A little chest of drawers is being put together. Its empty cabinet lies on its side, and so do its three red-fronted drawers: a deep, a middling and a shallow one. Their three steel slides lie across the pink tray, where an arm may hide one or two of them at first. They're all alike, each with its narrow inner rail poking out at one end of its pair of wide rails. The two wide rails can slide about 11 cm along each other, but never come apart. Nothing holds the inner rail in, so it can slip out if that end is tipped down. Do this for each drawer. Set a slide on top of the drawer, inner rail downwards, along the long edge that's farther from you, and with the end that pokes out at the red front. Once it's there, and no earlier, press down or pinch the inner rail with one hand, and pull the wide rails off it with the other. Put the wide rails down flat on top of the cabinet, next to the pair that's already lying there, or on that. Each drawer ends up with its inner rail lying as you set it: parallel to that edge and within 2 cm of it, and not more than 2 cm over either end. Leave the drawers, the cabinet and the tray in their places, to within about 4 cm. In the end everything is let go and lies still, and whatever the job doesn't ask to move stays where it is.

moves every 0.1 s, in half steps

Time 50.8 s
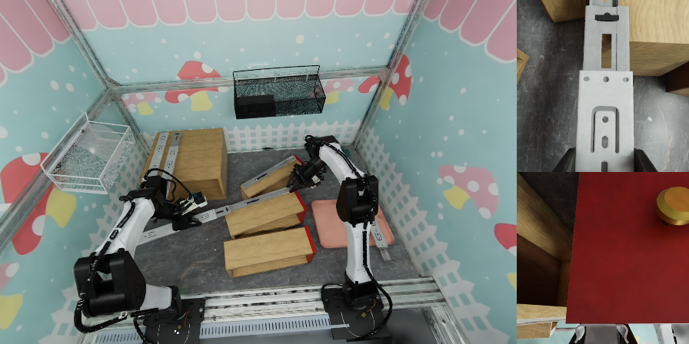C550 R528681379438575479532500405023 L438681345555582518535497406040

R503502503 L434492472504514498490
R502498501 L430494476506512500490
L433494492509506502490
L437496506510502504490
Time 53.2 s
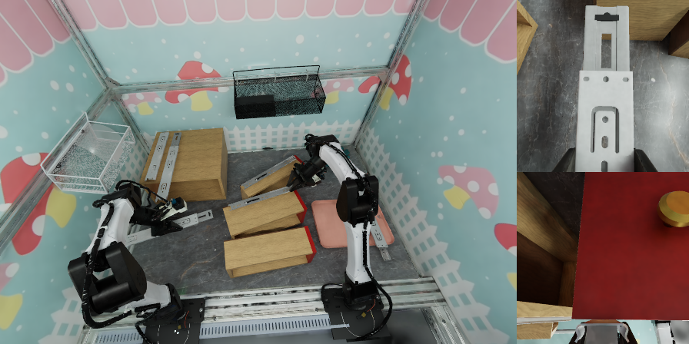C550 R529681379439577480532501405023 L423680341554582520534500406040

R498500499496500502540 L512474495492484501490
R498500499499500502540 L525448487483468501490
R514472499509496502539 L536404505490452502490
R530440497521492503509 L545372518502440504490
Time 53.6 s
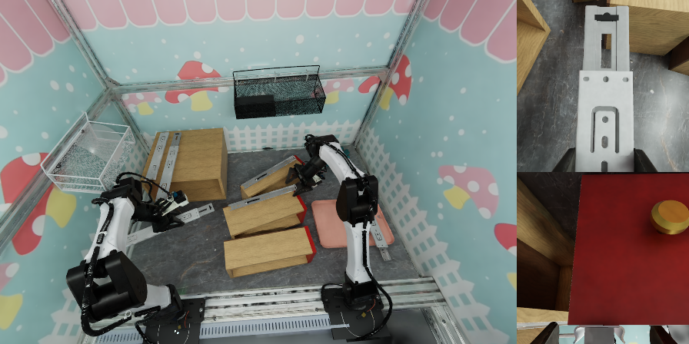C550 R530681379441578479534500406067 L427671343551582525545500411040

R553436485532476494500 L535380560506428502490
R568434474542460486500 L519404597507418498490
R569448470549446477500 L493448635504412495490
R564466466553438470500 L475476662505408497490
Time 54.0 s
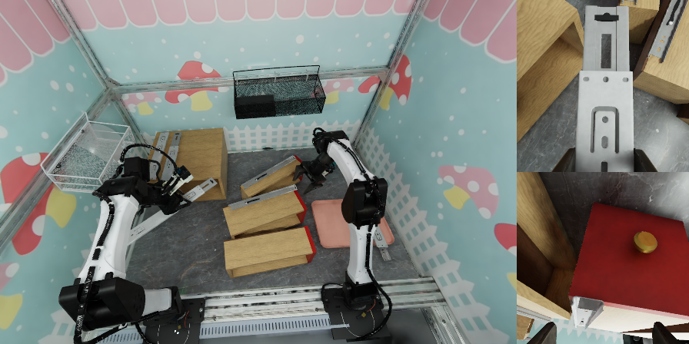C550 R538677379449585485548513413069 L433656353542581541567502426040

R567482457549436466500 L460490673505408497490
R568494459549436466500 L455488676510410498490
R569494470555436471500 L444482677514412499490
R568494477561436473500 L439478676516414500490
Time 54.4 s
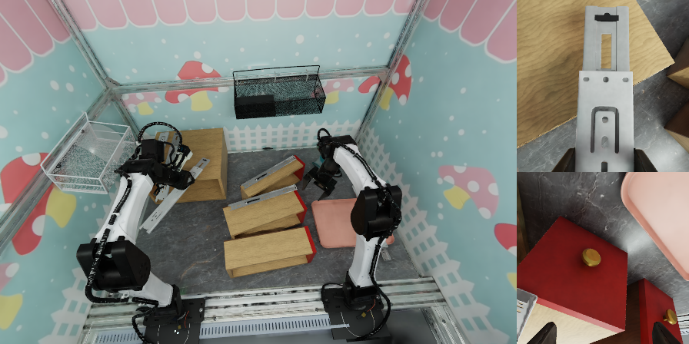C550 R550678368471595488578516439069 L428659380523583551592498462040

R574494480564432476500 L428488658509418502490
R581496486567432479500 L422500641502420504490
R612510494562434475500 L424504633503428505490
R635524501556438469500 L428506631503434505490
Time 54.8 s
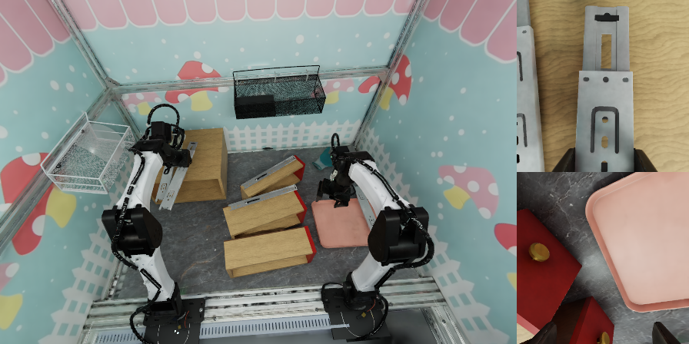C550 R565681360484599503594516470069 L420660405504583555600499494040

R653536517547448464500 L449514610505454507490
R658540526540454463500 L468522589506472505490
R658546538537458464500 L485514545505486504490
R660548539534458464500 L492496525507494504490
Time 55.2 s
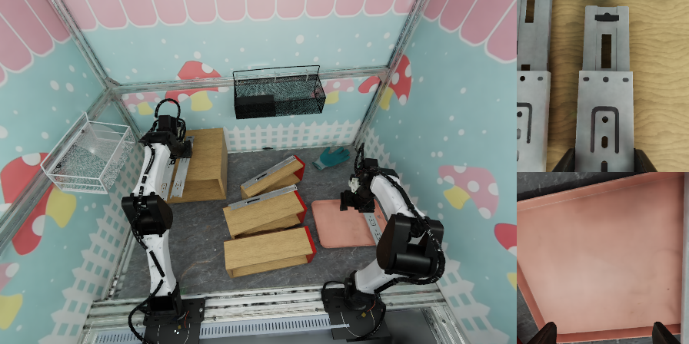C550 R591691358498599511599503489069 L417665418499583555600498505040

R648544537536462468500 L494480513509494505490
R637540538535464472500 L494476513512494505490
R604532527527474481500 L491476513510494506490
R576524516521486489500 L491478513510494506490
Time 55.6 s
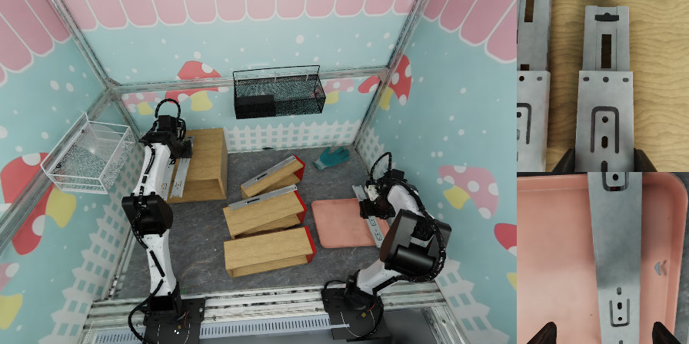C550 R613698357508598519600492500069 L417665418499583556600498505040

R538508517518490495500 L491478513510494506490
R514500520515494498500 L491480513510494506490
R500496524513494501500 L491480513510494506490
R496496523514496502500 L492480512510496504490
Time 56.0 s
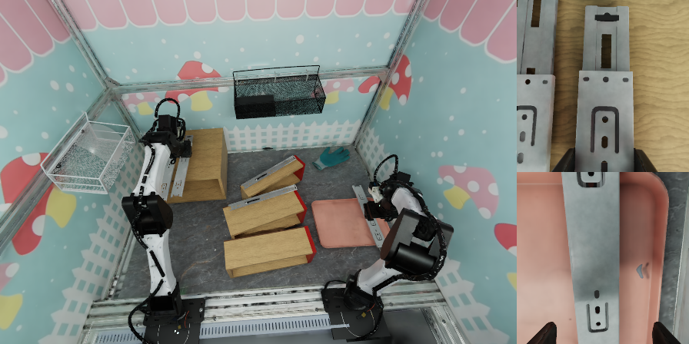C550 R617699356510597520599489502069 L416665419497582557600499507040

R496496520513498503500 L496484507507498504490
R494496522513498503500 L499488504
R495496517511498502500 L500490500
R495496512509500502500 L503492497
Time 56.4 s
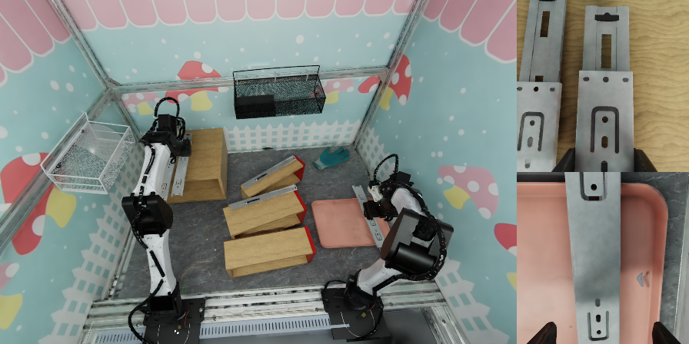C550 R616699358509597524599490503069 L415664420495581559600500508040

R498496506 L503494497
R499494504 L503494497
R500494503 L503494497
R500494500 L501494496
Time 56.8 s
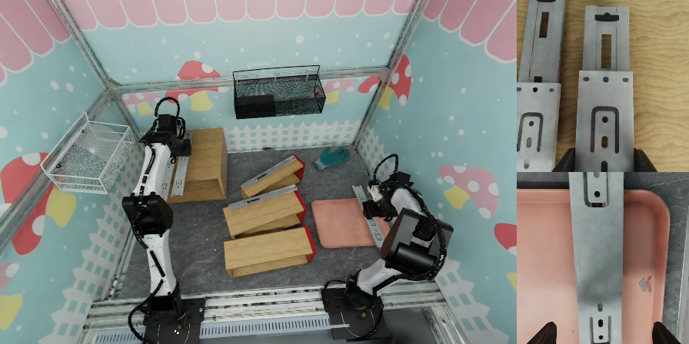C550 R616700359508596526599490503069 L415664420495581559600500508040

R501496498 L501494496
R501496498 L501496496
R501496498
hold
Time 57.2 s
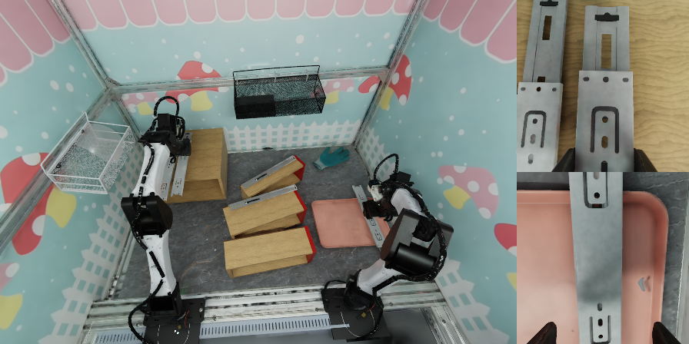C550 R616699359509596526599490503069 L415662419495580560600500508040

L500506500
L502508501
L502506501
L500506500
L500506500
L500506500
L500506500
L500506500
L500506500
R505526510503500497500 L500518503493500499490
R508554521507500495500 L499530504489500498490
R504572511503500497500 L498536511489500498490
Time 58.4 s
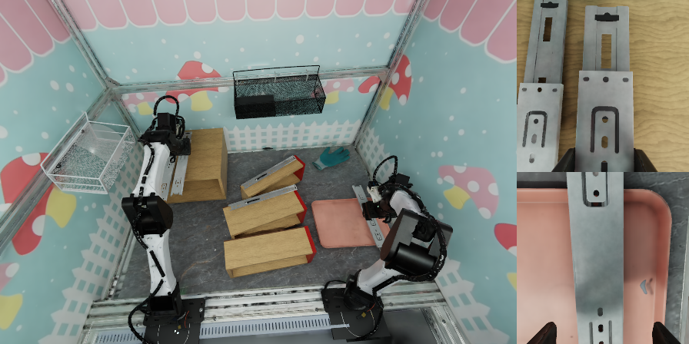C550 R616703359509596527599490503069 L415662420495580560600500508040

R500580503497500500500 L498546517489500498490
R500550503 L497550519490498499490
R502520507 L496544523496498499490
R504504511 L497532516
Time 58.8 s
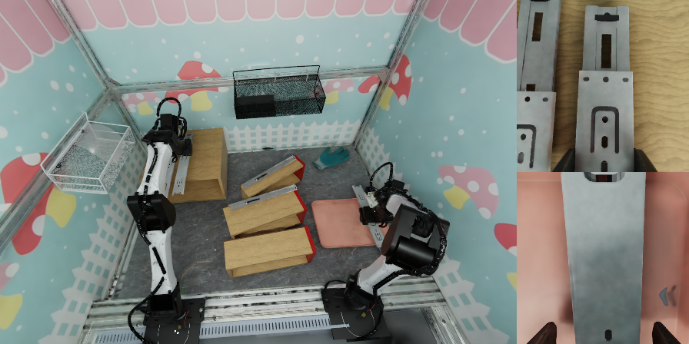C550 R615709358508596526600491502069 L415666422495582557600500507040

R503504508 L498520514
R503504508 L498518511
R503504508 L498520511
R503504508 L498520511
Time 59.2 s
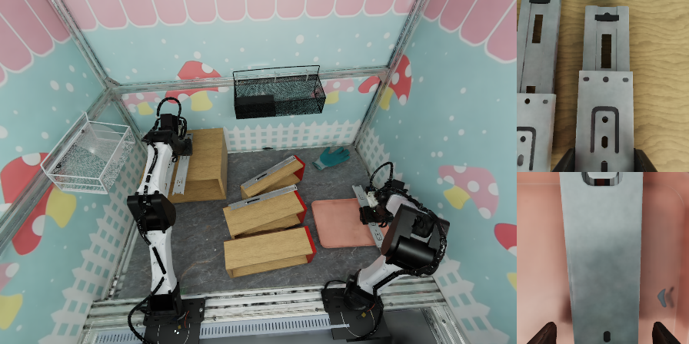C550 R616709358509596526600491502069 L415666423495581558600500507040

R503504508 L498520511
R502504507 L498518509
R500504506 L498508506
R502504504
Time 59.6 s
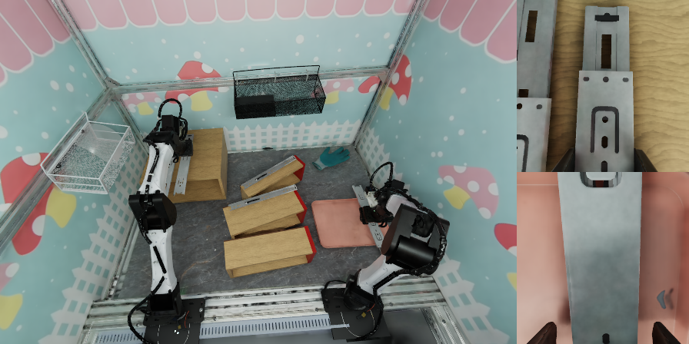C550 R616710359509596526600490502069 L415668424495582557600500508040

R503502503
hold
R503498503
hold
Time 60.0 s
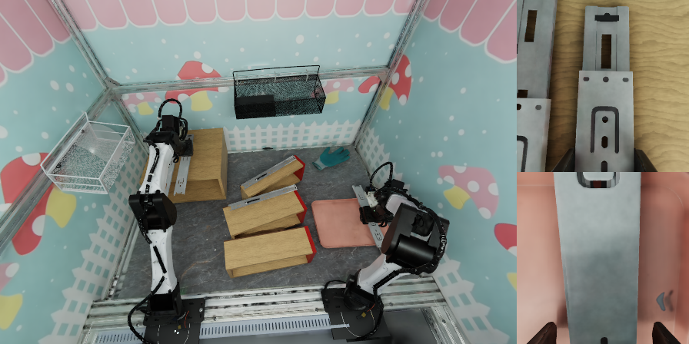C550 R616710359509596526599490502069 L415668424495582557600500508040

hold
hold
hold
R500500500499498502460 L500500500500500500514
R500498500499498502460 L500500500500500500514
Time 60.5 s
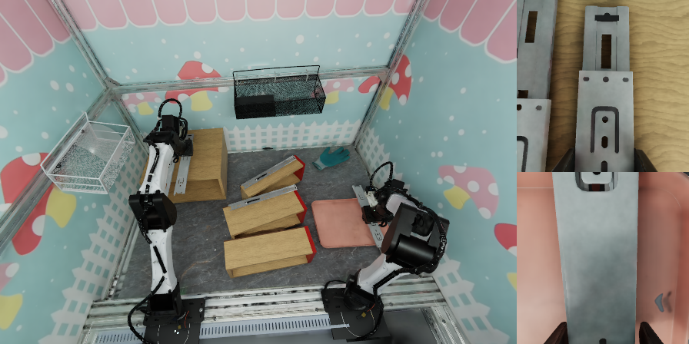C550 R616710359509596526599490502046 L415668424495582558600500508047

R497500500500498500460 L500500500500500500514
R497500500500498500460 L501506498
R498498499500498500460 L500508497
R500498497500500500460 L500508497
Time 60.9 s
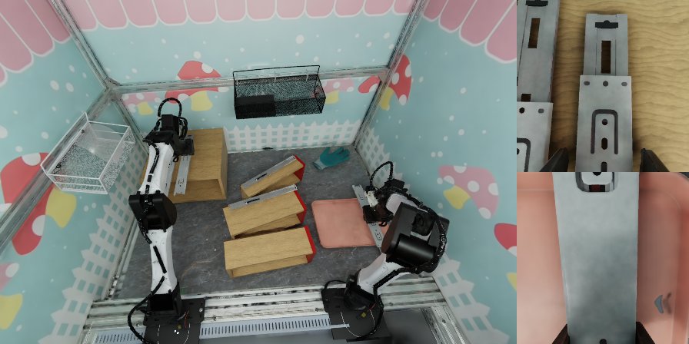C550 R616710359509596526599490502041 L415667424495581559600500508054

R498478499 L500508497
R497460500 L501508496
R490438494499496502490 L501508496
R485420490497496503490 L501508496
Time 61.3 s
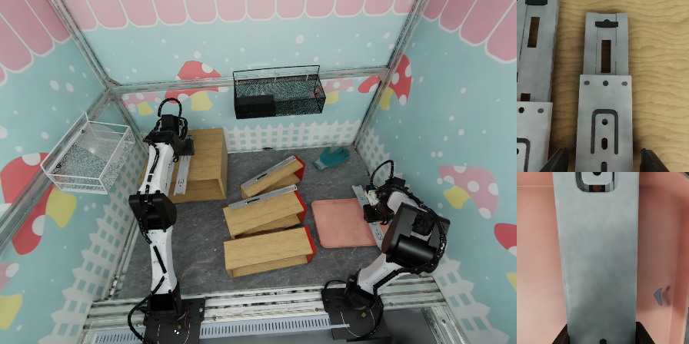C550 R616707358507597523600492503041 L415668424495581558600500508054

R464390487500490503490 L500506497
R441368485503484503490 L500504497
R403368484503474503490
R374380480502466504490
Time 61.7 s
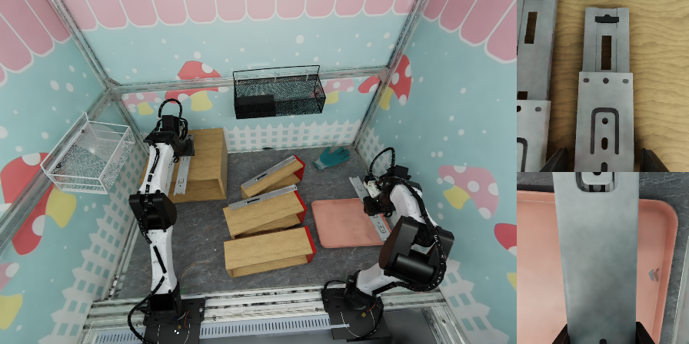C550 R607689359506597526599491513041 L415669424495582558600500508054

R358396474499462507490
R356406467499460507490
R353416464501458508490
R350420462502454510490
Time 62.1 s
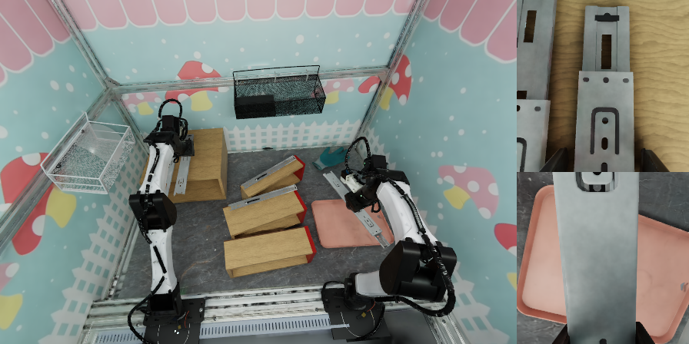C550 R587677357499597525593492536041 L415669424495582557600500508054

R347438456502450510490
R345452452501448511490
R341472451504444511490
R340484458505442512490
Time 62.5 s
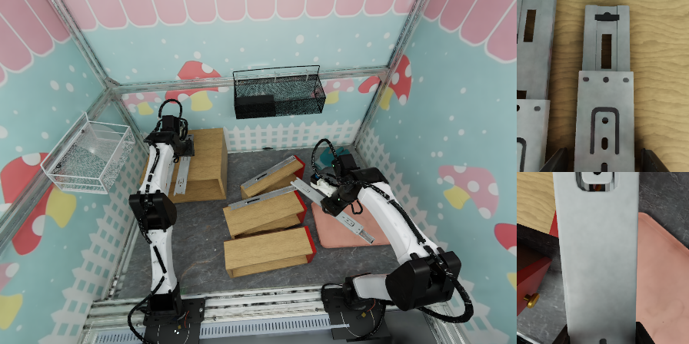C550 R557671350487597521573495568041 L415669424495582557600500508054

R334484459508440515490
R333482457510438516490
R332486452507436517490
R334488447504434514490
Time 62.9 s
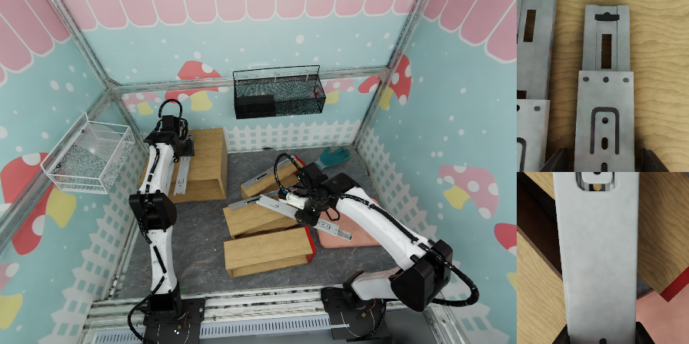C550 R531671340477596515542496591041 L415669424495582557600500508054

R336492441501434514490
R337492437498432511490
R342494441499434513490
R345494447501434514490
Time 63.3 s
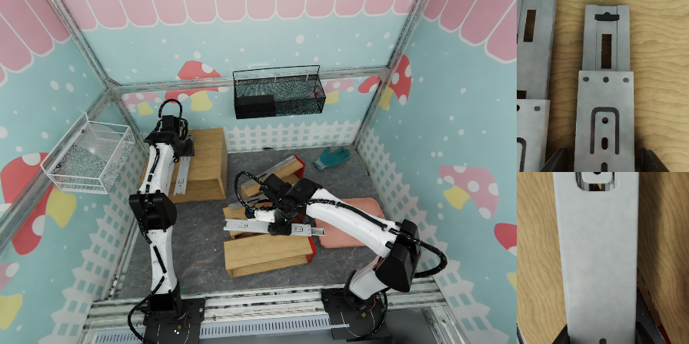C550 R506673331472596503506499600041 L415669424495582557600500508054

R394524460501446511490
R437550472500458506490
R482554487499474502490
R504552495498484496490
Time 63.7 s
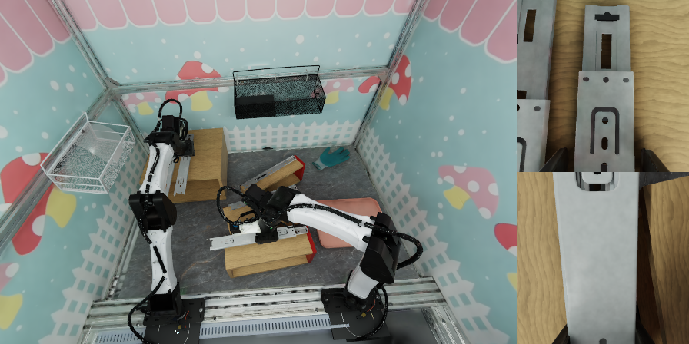C550 R497680326473596497485499599041 L415669424495582557600500508054

R508530499498494496490
R508512497498500496490
R507502498
R506502500
R504502501500502500520
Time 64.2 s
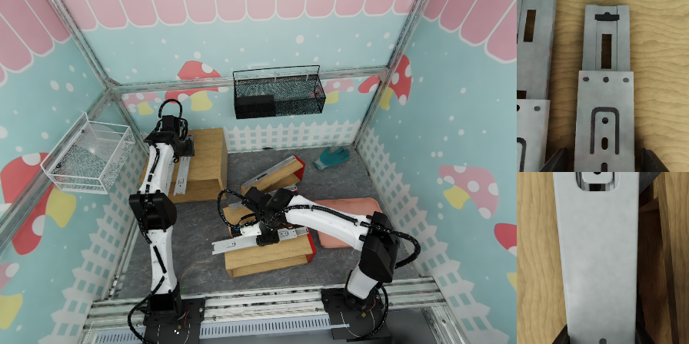C550 R498682326475597496483500599042 L415669424495582557600500508054

R503502500500502500520
R514472491491508498518 L499474492504500501500
R526444480484516494500 L502450483511500502500
R530430481471548496500 L502422464514500502500
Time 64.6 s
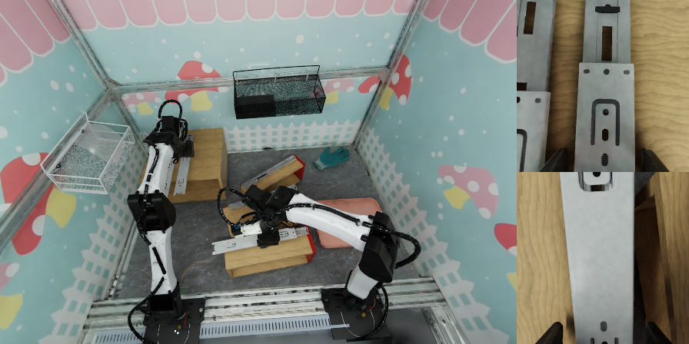C550 R498678326475597495487502599060 L415668421495583556600500508054

R533432484462576498500 L505394454520502502500
R549460487453598499500 L519398451523508501500
R555474489449608501500 L532426445517516499500
R556480493448610502489 L560464422507534501500
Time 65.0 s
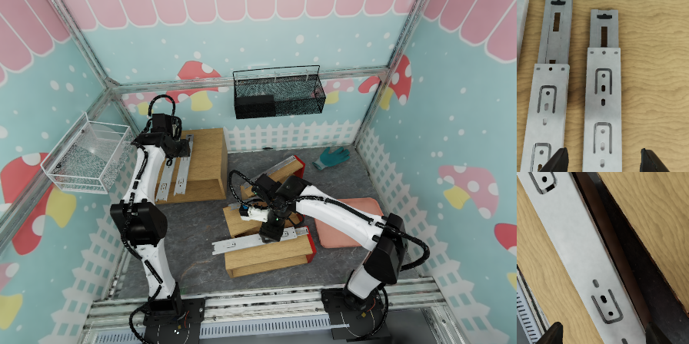C550 R505672327471595490531519593057 L417655410497579562600499506054

R558486492446612504489 L585486407502552504500
R556488491445610502493 L608506379493566505515
R557488489442610502500 L622508367492572503515
R555486489442608502500 L624506367492572503508
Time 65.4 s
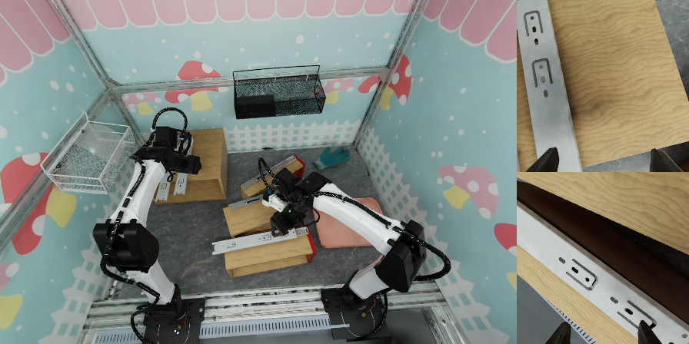C550 R515671329464592486574537556049 L433656389513582555597500478068

R555486489441608504500 L622510367492572503500
R553488488439606505500 L619516370492570503500
R555488489438606507500 L615520369492570503500
R552488489437604508500 L613520371492570503500
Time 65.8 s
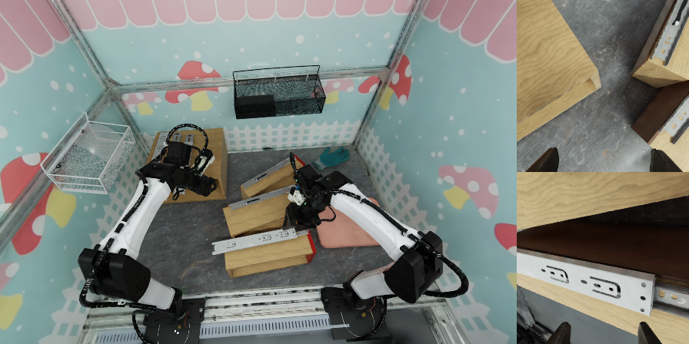C550 R525670330454588486589547499049 L451658368529584545584500446068

R550488491437604508500 L612520372493568502500
R548488491435602510500 L614520379496568502500
R548488494434600511500 L616520383500566500500
R548490494433600516500 L620524393500566500500
